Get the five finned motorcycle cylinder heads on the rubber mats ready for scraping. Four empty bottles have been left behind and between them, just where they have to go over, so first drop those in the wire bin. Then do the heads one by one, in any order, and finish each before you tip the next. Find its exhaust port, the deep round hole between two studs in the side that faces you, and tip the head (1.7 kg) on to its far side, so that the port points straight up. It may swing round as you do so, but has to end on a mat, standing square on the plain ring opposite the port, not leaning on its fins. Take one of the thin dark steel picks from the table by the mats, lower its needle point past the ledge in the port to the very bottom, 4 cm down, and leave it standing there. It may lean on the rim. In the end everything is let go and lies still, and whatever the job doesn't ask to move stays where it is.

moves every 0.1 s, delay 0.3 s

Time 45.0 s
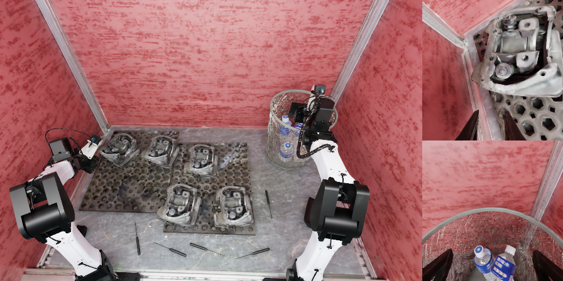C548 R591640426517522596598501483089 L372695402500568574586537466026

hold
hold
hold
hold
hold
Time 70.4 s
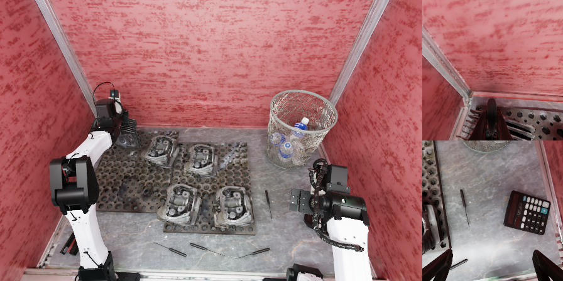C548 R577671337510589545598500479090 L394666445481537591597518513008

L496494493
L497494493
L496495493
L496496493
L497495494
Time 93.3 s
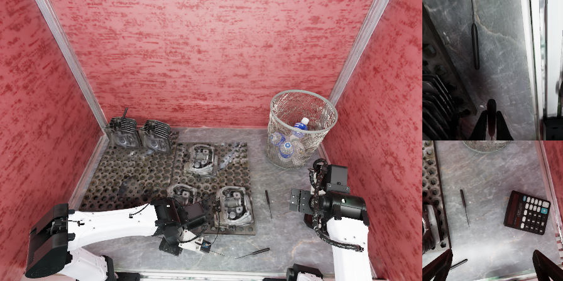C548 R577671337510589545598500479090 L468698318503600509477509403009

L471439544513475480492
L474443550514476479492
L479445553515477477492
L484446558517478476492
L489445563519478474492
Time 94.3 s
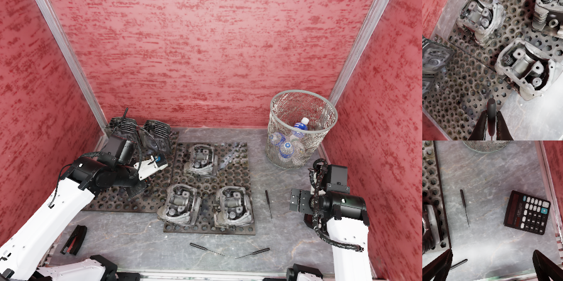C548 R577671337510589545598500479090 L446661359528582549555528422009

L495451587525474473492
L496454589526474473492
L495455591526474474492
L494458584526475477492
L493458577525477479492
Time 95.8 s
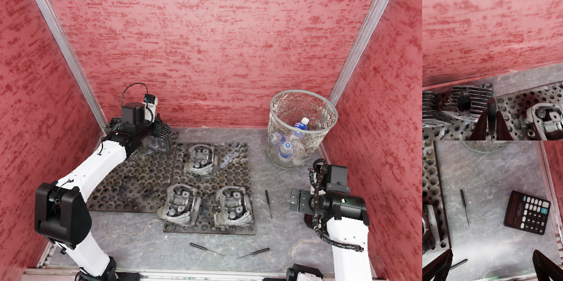C548 R577671337510589545598500479090 L446653417520546587597503476008

L497486501505499499492
L497493499
L498496497
L499498497
L499499497
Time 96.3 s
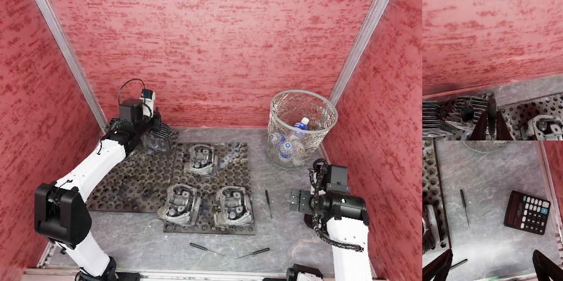C548 R577671337510589545598500479090 L445647420519538591598503479008

L500501498
L500504499
L500505499
L500505499
L500505499
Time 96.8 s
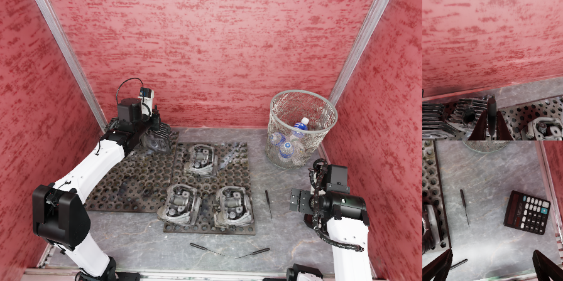C548 R577671337510589545598500479090 L445645419519536591598503479008

L500505499
L500505499
L500504499
hold
hold
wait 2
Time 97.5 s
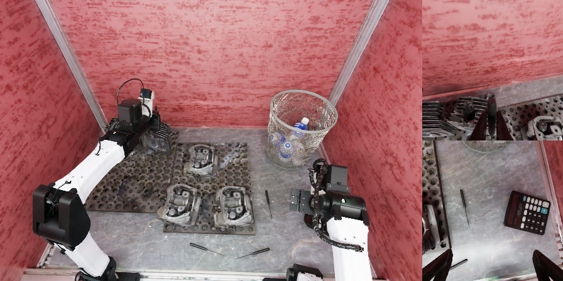C548 R577671337510589545598500479090 L445646419519537591598503479008

L495501511
L489502522
L481503541
L478507557
L479515560498503501492
L481520556496504502492
L490521537496505502492
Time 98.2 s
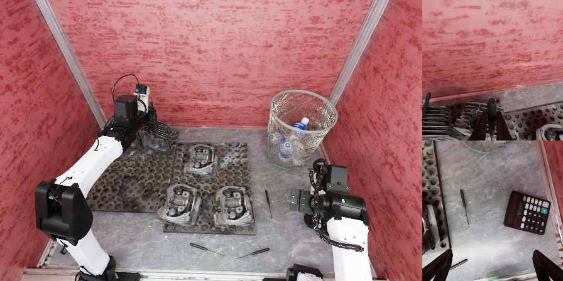C548 R577671337510589545598500479090 L438644429516535593598502483008

L498519522497505501492
L505520508497504501492
L507520505498504501492
L505525504498503501492
L505529503498503501492
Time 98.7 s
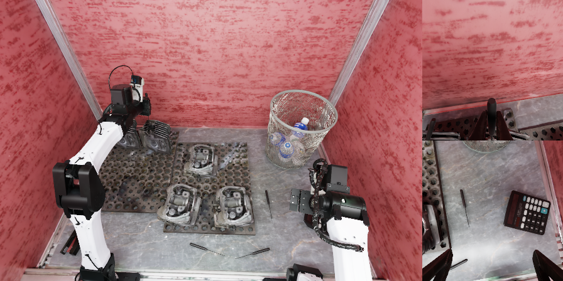C548 R577671337510589545598500479090 L431648442516536592598502482008

L504527501
L503522501502503501492
L503519500503503501492
L501515499504502500492
L501508498505502500492
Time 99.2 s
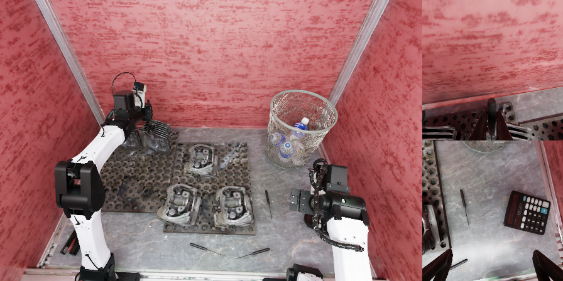C548 R577671337510589545598500479090 L431657441516540590598502481008

L501504498506502500492
L501500498505502500492
L501500499504502501492
L501499500503502501492
L501498500
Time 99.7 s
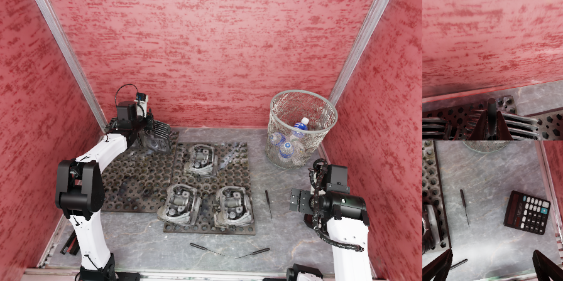C548 R577671337510589545598500479090 L431667440517540590598502480008

L501497501
L502497501
L502497501
L502497501
L502497501
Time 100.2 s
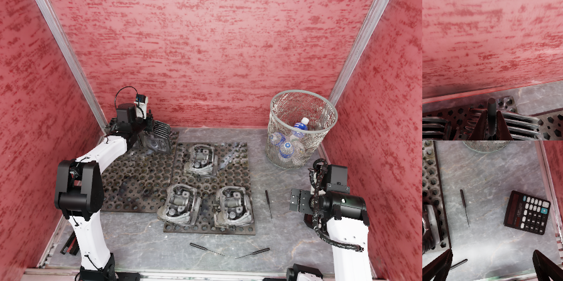C548 R577671337510589545598500479090 L431668439517539590598502480008

L502498501
hold
hold
hold
hold
hold
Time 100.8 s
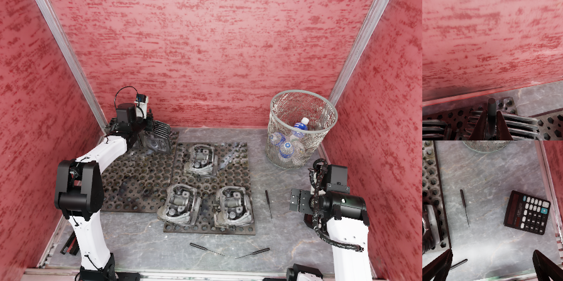C548 R577671337510589545598500479090 L431667440519538591598503479008

L500501500500499500530
L500501500500499500530
L500501500499499500522
L500502499
L500502499
L500502499
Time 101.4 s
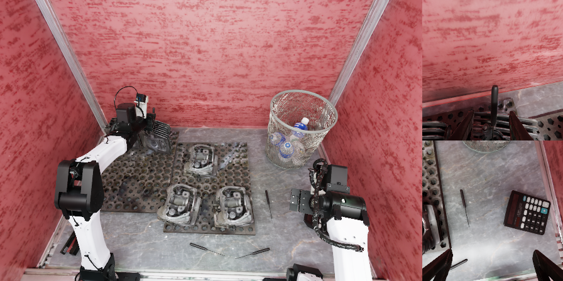C548 R577671337510589545598500479090 L431666440519537591598503479037

L499498492
L498494485
L496486473
L494479465
L509480457494500496500
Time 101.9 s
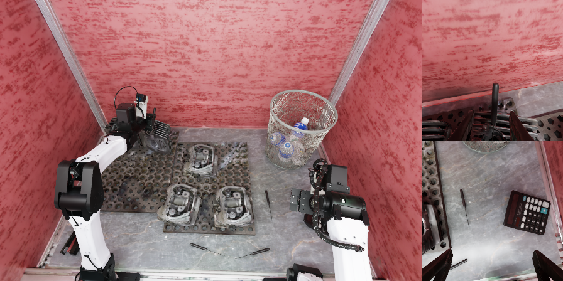C548 R577671337510589545598500479090 L431666439518538591598503479037

L524486453487500494500
L542504449478499492496
L556524444471498492500
L558541443468496494495
L552547443469493497500
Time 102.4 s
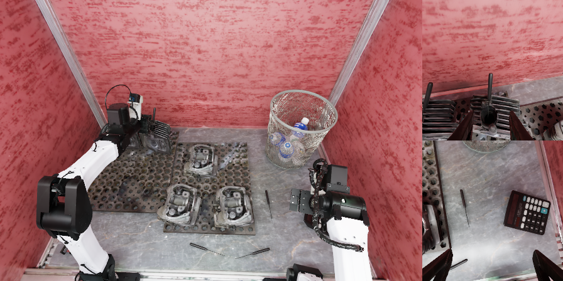C548 R577671337510589545598500479090 L433656424519540590598500479037

L545548445472491501500
L541548446475490503500
L538553448479489506495
L535559451481489508495
L527564458484490510500
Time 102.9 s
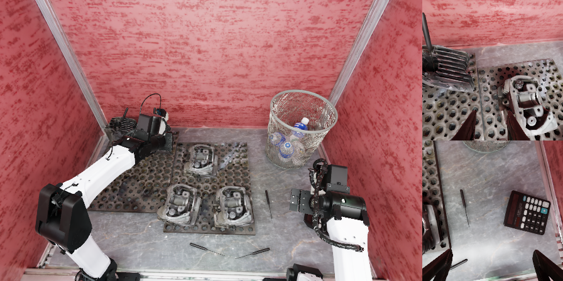C548 R577671337510589545598500479090 L459669401522566572597489480032

L521566465486490511500
L511559475489491510500
L507548481492492509500
L500531489495493507500
L497521494497495505500
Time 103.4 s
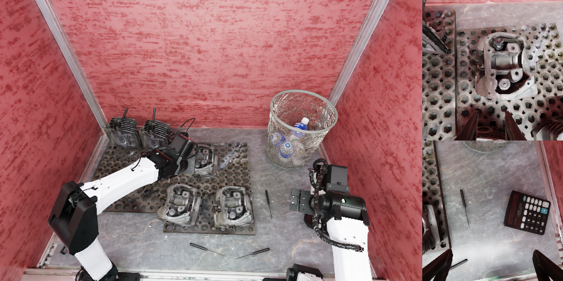C548 R577671337510589545598500479090 L476688382512580559599494487027

L495516497497496505500
L494516497497497505500
L495516497497498505500
L496516497496498504500
L497515496496499504500
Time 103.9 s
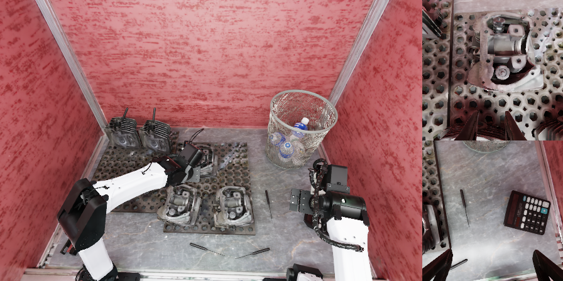C548 R577671337510589545598500479090 L477692380508581558600496491027

L497511496497499503500
L498505497
L499501498
hold
hold
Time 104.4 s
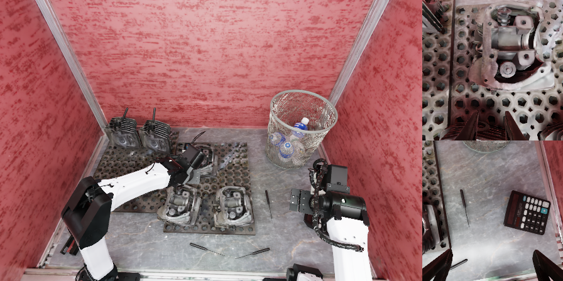C548 R577671337510589545598500479090 L476695379505583556600499493027

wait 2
L501507503
L501515505
L502524508
L503529511
L504523512
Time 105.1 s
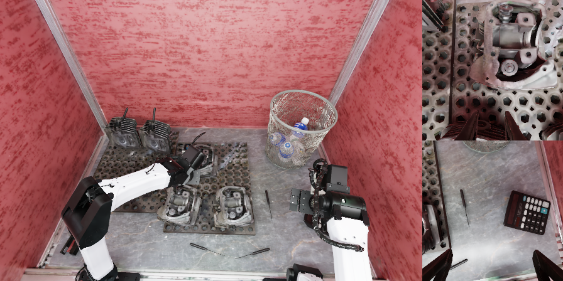C548 R577671337510589545598500479090 L476696379504583555600500493027

L505516513503500498500
L505505513503500497500
L503503511502500498500
L501501511
L500501513
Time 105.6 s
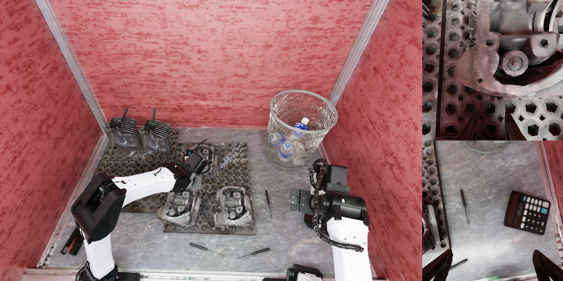C548 R577671337510589545598500479090 L477706380503584555600501493027

L500500514
L500499514
L501497512
L502496511
L502495510
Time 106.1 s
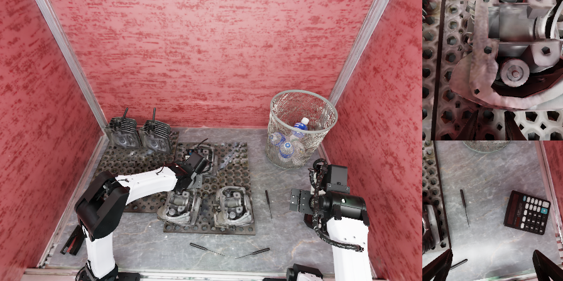C548 R577671337510589545598500479090 L477707382502583556600501494027

L502495509
L502494509
L502494508
L502495507
L502497503
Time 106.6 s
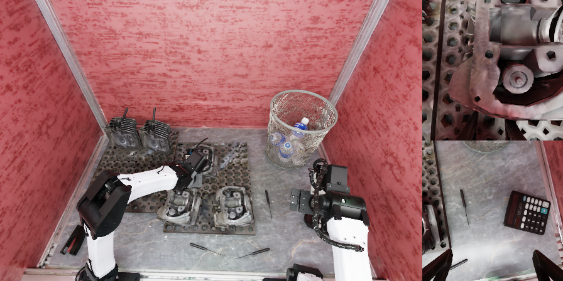C548 R577671337510589545598500479090 L477708384502583555600502494027

L502499501
hold
hold
hold
L499499501501500500473
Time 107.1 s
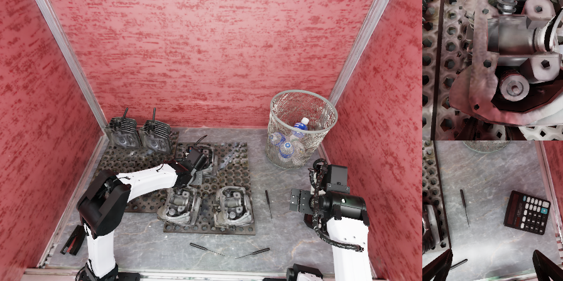C548 R577671337510589545598500479090 L477707385504583555600500493027

L498499501501500500473
L498498501501500499490
L499498501501500499490
L499498501501500499490
L499498501
